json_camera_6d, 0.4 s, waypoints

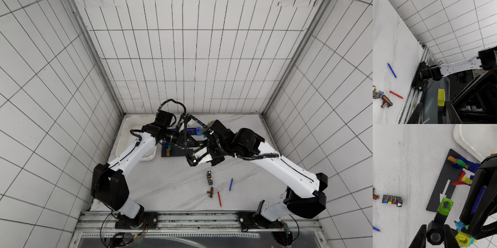R 71 131 659, -41 32 85, -39 -91 15, 18. L 44 95 694, 94 33 6, 14 -21 -97, 22. Camera 893, 0 -65 -76
{"right": {"position": [0.071, 0.131, 0.659], "rotation": [-0.821, 0.274, -0.501, -0.393, -0.908, 0.147], "gripper": 0.018}, "left": {"position": [0.044, 0.095, 0.694], "rotation": [0.307, -0.919, 0.247, 0.136, -0.214, -0.967], "gripper": 0.022}}

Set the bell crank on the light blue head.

{"right": {"position": [0.070, 0.130, 0.659], "rotation": [-0.820, 0.274, -0.502, -0.391, -0.909, 0.144], "gripper": 0.000}, "left": {"position": [0.022, 0.080, 0.688], "rotation": [0.306, -0.924, 0.229, 0.110, -0.204, -0.973], "gripper": 0.021}}
